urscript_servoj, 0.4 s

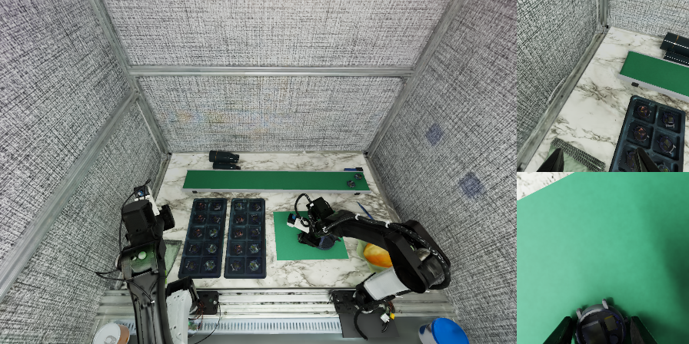R joints 29 88 40 -24 -14 -33, 239 -125 20, 16 36 -92, 91 -42 -1, 44. L joints 20 37 51 -47 -2 -1, 220 393 267, 78 32 -54, 38 -93 0, 52. Camera -131 69 885, 64 -1 -77, -1 -100 1
servoj([0.5079, 1.5288, 0.7043, -0.4181, -0.2428, -0.5769]) # right
rq_move(134) # right
servoj([0.3545, 0.6481, 0.8916, -0.8132, -0.0338, -0.0123]) # left
rq_move(112) # left

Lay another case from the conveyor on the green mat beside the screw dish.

servoj([0.5067, 1.4597, 0.7905, -0.5809, -0.2401, -0.5762]) # right
rq_move(137) # right
rq_move(111) # left
